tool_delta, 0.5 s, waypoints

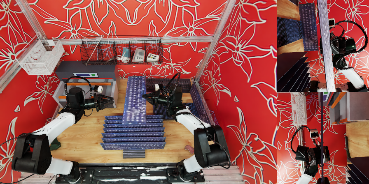R 24 615 484, -94 8 32, 7 100 -4, 2. L -166 616 456, 97 10 24, 12 -99 -8, 27. Camera 873, -1 76 64, 100 2 0

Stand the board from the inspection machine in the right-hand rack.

R526503416458501485498 L418500525528464561501
